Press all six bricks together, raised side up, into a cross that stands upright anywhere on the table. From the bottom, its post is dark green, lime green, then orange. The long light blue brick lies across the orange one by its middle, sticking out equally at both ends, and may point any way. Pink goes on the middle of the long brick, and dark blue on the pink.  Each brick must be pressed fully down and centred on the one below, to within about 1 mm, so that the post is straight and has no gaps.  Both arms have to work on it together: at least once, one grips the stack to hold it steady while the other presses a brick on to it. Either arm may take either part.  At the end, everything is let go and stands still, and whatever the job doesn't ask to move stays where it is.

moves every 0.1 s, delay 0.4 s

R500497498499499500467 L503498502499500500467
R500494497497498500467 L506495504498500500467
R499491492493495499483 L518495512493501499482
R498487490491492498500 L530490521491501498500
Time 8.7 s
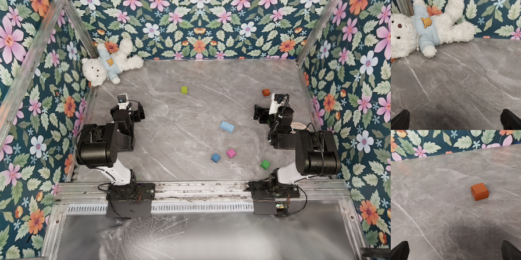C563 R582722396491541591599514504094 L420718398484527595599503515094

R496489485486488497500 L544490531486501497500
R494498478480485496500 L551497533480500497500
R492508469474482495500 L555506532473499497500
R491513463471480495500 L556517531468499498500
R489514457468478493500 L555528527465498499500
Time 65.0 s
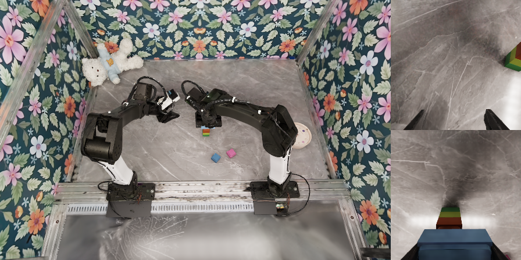C563 R513721370500598520600499505062 L478720390571564530540499408060

R498501499
hold
hold
hold
hold
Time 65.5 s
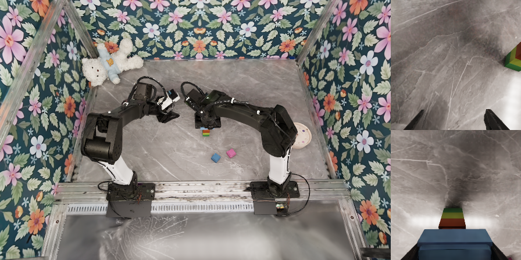C563 R512722369500598521600499505062 L478720390571564530540499408060

hold
R500500500
R500501499
hold
R500502499
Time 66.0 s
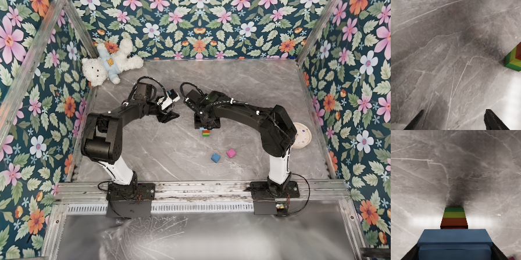C563 R512722369500598521600500504062 L478720391571564530540499408060

R500502500
R501503500
R501504500
R501506500
R500507500
R500509500
R500508500
R500506500
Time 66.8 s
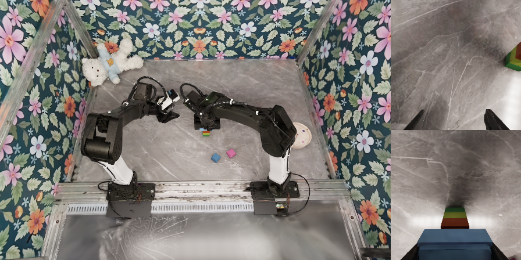C563 R512723369500598521600499504062 L478720391571564530540499408060

R501506500
R501505500
R501505500
R501505500
R501505500
R501505500
R501505500
R501505500
R501505500
R501505500
R501505500
R501501500500500500530
R501496500500500500530
R501484500500500500526
R500469500
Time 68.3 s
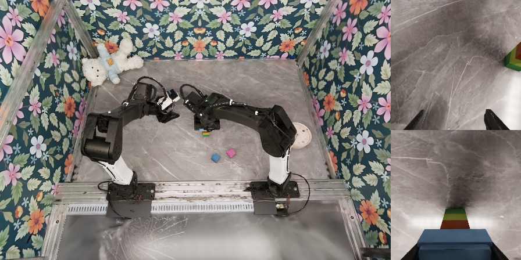C563 R512724369500598521600500504062 L478720391571564530540499408060

R499455501
R499446501
R502452498
R505461496
R511468490498498498500
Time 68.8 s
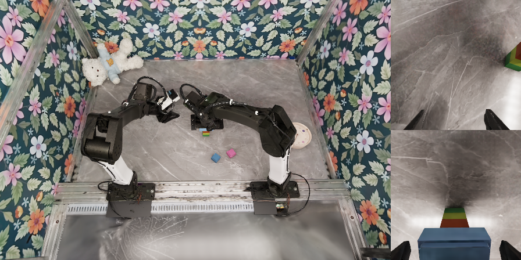C563 R512722369500598521600499504091 L478720391571564530540499408060

R514468488499496499500
R526473477499489500500
R536475467501482501500
R551489452501473502500
R555502447502467504500
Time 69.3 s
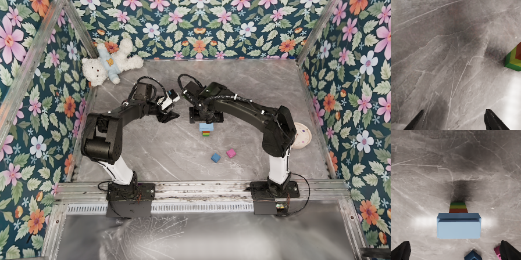C563 R511710370500598521600499504091 L478720391571564530540499408060

R550521451501466505470
R541532459502467506470
R520537477503475507483
R506538490504481507500
R491525503505488508500
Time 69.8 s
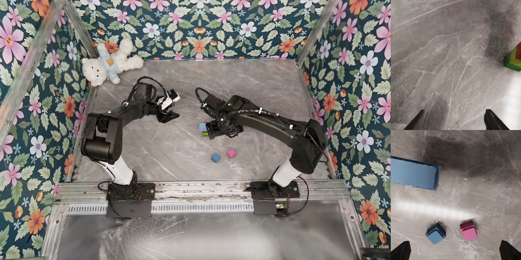C563 R534713349499599517595496532078 L478720391571564530540499408060

R487513508505493508500
R486500510505496508500
R489495508503497506500
R492494505502498505500
R495494503501498504500
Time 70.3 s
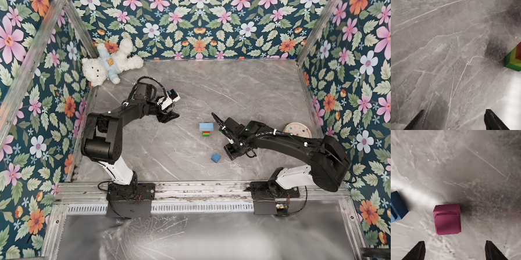C563 R544730340496599514586497550061 L478720391571564530540499408060

R496495502500498503500
R497495501500498503500
R497495501
R497495501
R498495502
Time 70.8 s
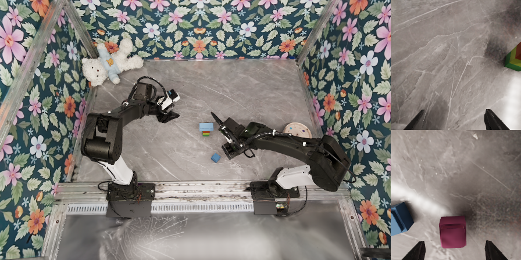C563 R541731342491598517586499552061 L478720391571564530540499408060

R498495502
R499496502
R499497501
R499498501
R499498501
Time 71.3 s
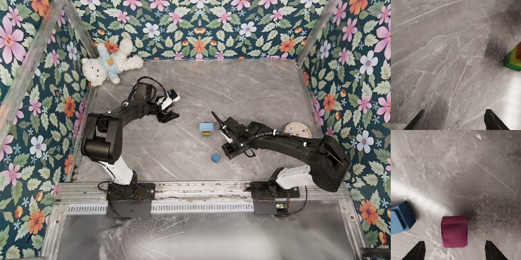C563 R541730342489598516585500553061 L478720391571564530540499408060

R499498501
R499498501
hold
hold
hold
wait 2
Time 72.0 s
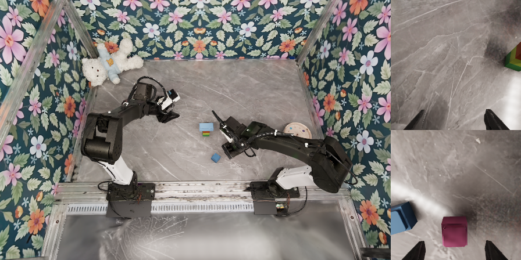C563 R541730342488598517585501553061 L478720391571564530540499408060

R501508498500499499500
R501514498500498499500
R501523498
R503531497499498499500
R503530497499498498500
R502523498
R499514500
R500511499
